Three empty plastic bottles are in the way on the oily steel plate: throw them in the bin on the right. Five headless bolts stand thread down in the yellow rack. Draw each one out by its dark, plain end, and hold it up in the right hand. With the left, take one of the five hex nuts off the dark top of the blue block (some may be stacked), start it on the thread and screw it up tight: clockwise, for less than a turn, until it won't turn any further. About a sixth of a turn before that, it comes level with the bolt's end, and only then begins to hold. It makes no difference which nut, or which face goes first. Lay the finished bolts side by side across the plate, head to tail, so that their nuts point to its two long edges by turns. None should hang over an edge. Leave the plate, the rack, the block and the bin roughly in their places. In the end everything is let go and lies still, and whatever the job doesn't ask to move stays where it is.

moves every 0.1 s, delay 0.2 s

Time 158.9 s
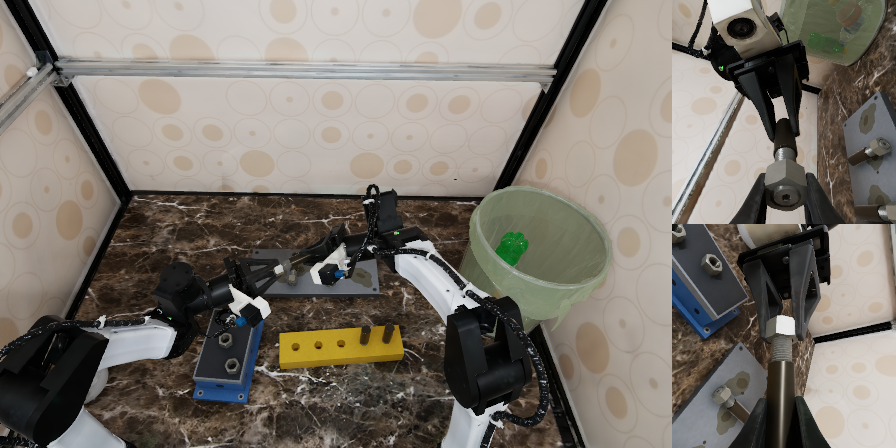C550 R489670363408538506470418548021 L477671357590497543515596476026

L502500499503500502490
L502500499506500504490
R502501499 L502500499511500507490
R502501499 L500500500500500500490
R502502499 L500500500500500500490
R503503498497501500490
R503503498497500500490
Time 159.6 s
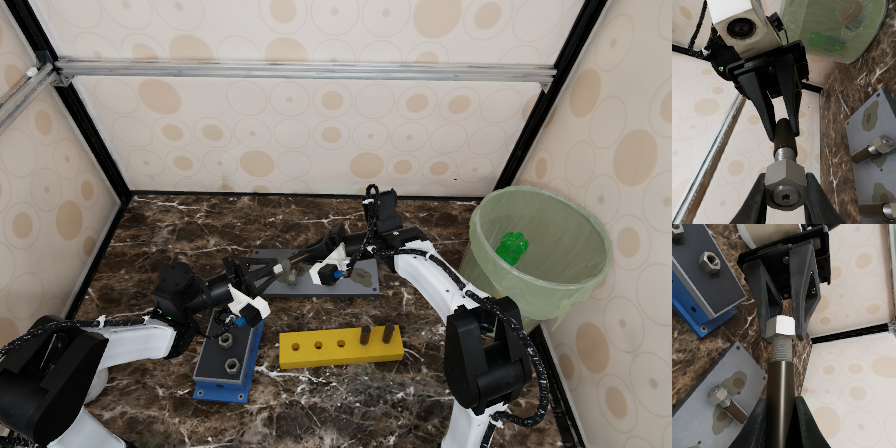C550 R488670363407537506470416546021 L476670357590497543514597478026

R503503498497500500490 L501500500500500500527
R503503498497500500490 L501500500500500500527
R503502498 L500500501499499500519
R502500496497499501490 L494500508499495500500
R502499496498498501490 L493500510499494500500
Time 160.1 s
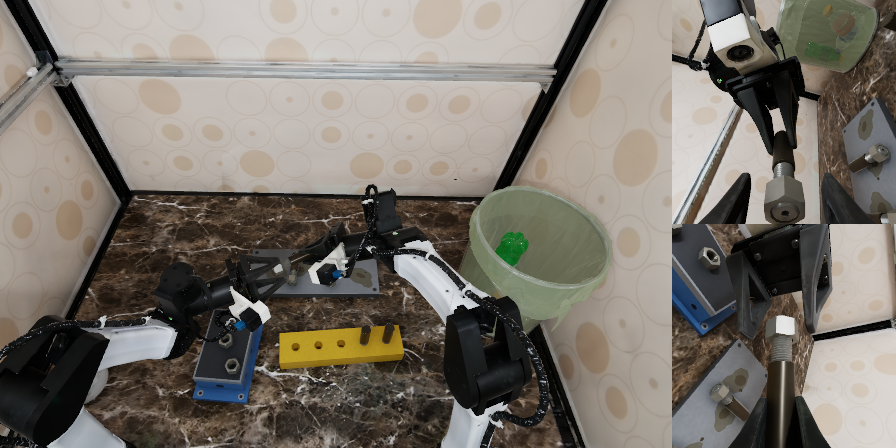C550 R488671364408538508469417547021 L478671355592497539513597478051

R502499496498498501490 L493500509499494500500
R502498496 L484501500498495500500
R500497497 L473501491498495500500
R499497497500498502490 L470503484492491500500
R499496497501498502490 L475499481488488499500
